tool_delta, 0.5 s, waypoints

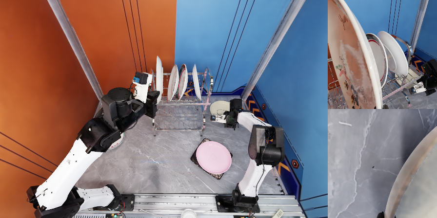R 394 819 567, 7 89 45, 12 -46 88, 4. L -36 386 397, 56 16 81, 83 -7 -55, 4. Camera 889, -2 77 64, 100 2 0

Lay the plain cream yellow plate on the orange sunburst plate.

R500500502500500500496 L511468553497499495496
